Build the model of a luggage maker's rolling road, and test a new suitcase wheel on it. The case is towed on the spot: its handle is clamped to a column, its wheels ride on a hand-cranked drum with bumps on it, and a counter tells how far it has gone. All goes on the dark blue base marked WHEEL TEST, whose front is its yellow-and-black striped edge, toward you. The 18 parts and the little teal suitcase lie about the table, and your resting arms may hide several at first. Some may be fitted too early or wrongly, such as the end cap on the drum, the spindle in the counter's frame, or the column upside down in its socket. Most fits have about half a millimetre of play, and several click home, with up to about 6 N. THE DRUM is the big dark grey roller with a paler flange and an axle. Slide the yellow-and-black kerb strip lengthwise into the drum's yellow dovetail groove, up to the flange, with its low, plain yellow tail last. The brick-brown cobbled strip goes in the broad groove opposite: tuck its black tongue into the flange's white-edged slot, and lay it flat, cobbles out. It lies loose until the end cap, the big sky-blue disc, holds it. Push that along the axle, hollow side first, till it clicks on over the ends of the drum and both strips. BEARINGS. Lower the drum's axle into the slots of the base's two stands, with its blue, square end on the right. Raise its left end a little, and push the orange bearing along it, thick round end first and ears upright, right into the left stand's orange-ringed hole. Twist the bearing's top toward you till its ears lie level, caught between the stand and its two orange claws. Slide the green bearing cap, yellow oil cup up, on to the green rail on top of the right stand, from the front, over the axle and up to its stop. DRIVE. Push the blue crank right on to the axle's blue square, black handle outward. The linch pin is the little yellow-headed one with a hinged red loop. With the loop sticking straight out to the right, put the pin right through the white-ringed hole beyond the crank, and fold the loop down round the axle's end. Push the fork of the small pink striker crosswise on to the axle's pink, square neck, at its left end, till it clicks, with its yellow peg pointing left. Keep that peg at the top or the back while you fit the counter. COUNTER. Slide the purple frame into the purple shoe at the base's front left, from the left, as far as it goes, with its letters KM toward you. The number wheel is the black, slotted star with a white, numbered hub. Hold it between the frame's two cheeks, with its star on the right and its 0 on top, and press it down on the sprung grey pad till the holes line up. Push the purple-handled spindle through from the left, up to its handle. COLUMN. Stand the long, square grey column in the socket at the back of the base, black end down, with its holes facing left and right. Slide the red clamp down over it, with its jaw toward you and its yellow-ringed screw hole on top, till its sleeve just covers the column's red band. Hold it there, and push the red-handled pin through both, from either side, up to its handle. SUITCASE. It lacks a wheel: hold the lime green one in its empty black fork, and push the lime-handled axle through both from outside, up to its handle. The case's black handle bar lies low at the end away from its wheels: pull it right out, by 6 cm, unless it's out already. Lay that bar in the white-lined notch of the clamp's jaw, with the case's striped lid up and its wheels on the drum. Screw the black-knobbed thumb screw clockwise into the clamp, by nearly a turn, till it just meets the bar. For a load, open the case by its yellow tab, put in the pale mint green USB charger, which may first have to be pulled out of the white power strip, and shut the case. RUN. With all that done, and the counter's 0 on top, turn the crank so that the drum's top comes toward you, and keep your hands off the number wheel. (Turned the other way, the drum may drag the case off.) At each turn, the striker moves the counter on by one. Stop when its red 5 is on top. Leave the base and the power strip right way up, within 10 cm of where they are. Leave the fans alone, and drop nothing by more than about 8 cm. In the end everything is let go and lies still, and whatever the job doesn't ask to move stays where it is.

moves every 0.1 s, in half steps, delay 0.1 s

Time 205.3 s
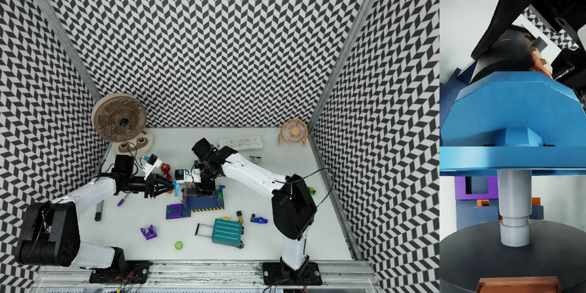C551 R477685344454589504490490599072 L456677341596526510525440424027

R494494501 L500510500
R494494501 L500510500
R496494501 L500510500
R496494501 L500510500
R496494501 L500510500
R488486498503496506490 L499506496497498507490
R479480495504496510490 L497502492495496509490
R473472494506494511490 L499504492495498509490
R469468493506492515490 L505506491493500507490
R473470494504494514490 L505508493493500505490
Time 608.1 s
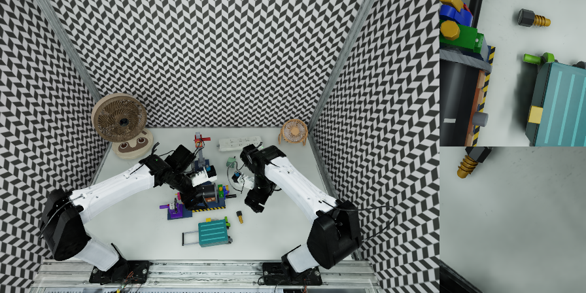C551 R538684327510599495552499585092 L485680332555583499532478408092

R446516464500470502500 L495434531510498458500
R440518465500468502500 L496430537513500455500
R444518466500470502500 L495436535512500460500
R440526467500470500500 L494434539516502459500
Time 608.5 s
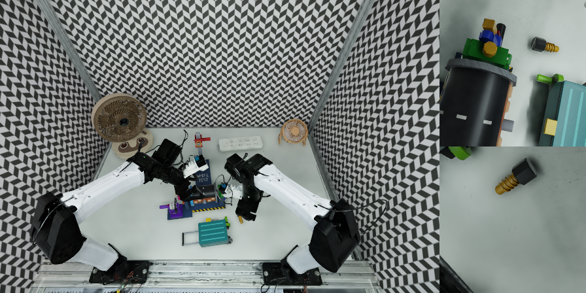C551 R528685322509600498535499594092 L481675340567574505534475409092

R437532471498472498500 L494434537520504458500
R431536470498470498500 L490434538520502458500
R428536469498470498500 L486434541524502460500
R426532469500472502500 L486432541526504461500
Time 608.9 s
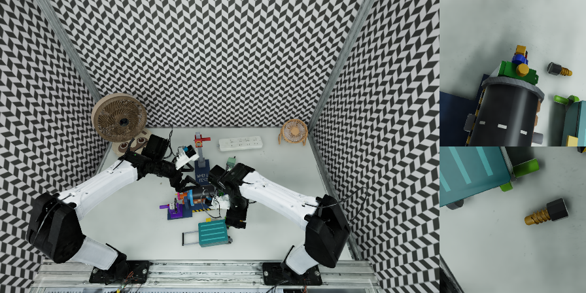C551 R517690317510599498517500598092 L477672349577563513535475410092

R422530468500472502500 L482432543528504461500
R442518481503480504500 L492438528524508470500
R442520477503482504500 L486442528526508470500
R443524470501480504500 L477446534530508469500
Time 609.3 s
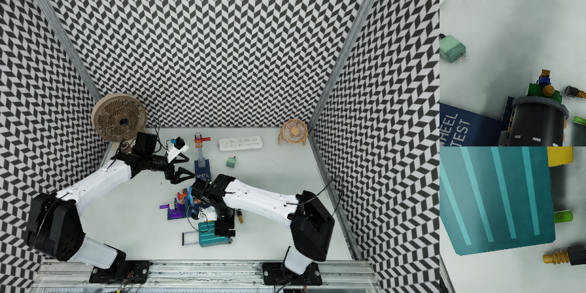C551 R507695312511599499502501600092 L472668357584550521535479409092

R438528465501476504500 L470452539530506469500
R456534477500484502500 L463458538530506471500
R476532490501492504500 L470462531530510473500
R490530498 L471462525531510475500
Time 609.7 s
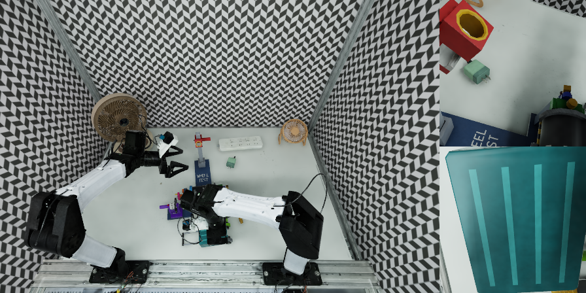C551 R500699307510600500492500600092 L465665365588538528536485408092

R497532496 L477464520529510479500
R503526493 L491466507522510484500
R503518493 L494468503520512487500
R503514493 L494472499517510489500
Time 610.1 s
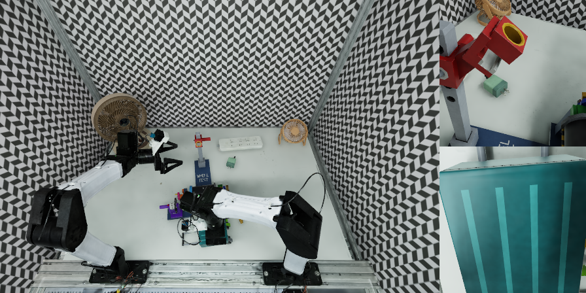C551 R498702307508600501492499600092 L460663369591528532535491407092

R505512493 L490478500515508490500
R507512491 L490480498513508490500
R507512491 L491480497513508490500
R507510493 L491480497513508492500
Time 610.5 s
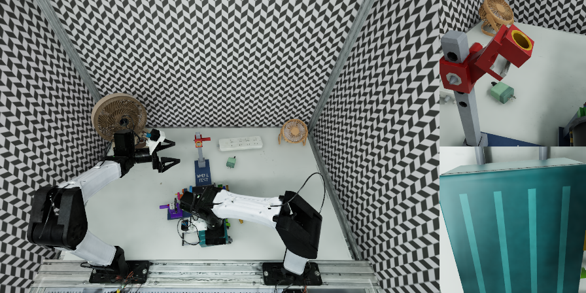C551 R498702307507600502492499600092 L457662371591523533535495406092

R505506493 L491480497513508492500
R501502496 L495480497511508492500
L499484494509508493500
L505484491505508495500
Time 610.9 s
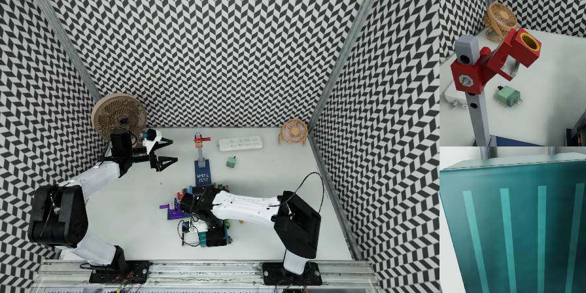C551 R499703307509600501491500600092 L455661372592520534535499406092

L506484489503508495500
L506484489503508495500
L506484489503508495500
L505486491502506498500
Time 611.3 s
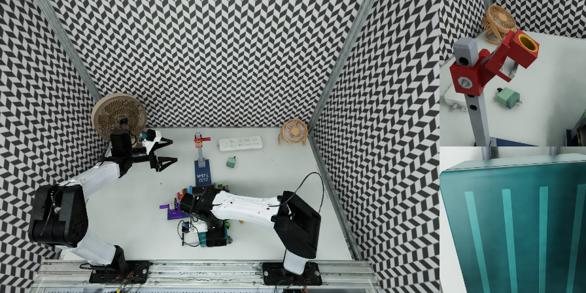C551 R499703307509600501491500600092 L455661372593519533534499406092

L503488495
L502490498
L502490498
L502492500
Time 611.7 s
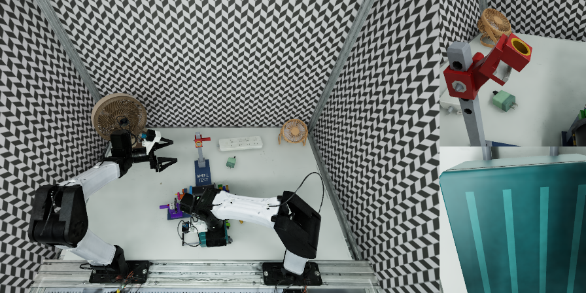C551 R499703307509600501491500600092 L455661371593518531532499405092

L500492500
L500492500
L500494500
L500496500
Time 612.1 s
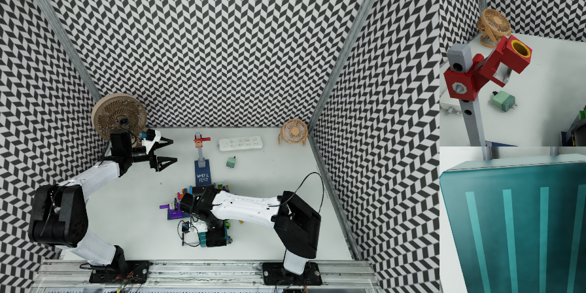C551 R499703307509600501491500600092 L455660371593518531531499405092

hold
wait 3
R501496504
R501494508502498498500
R502490512
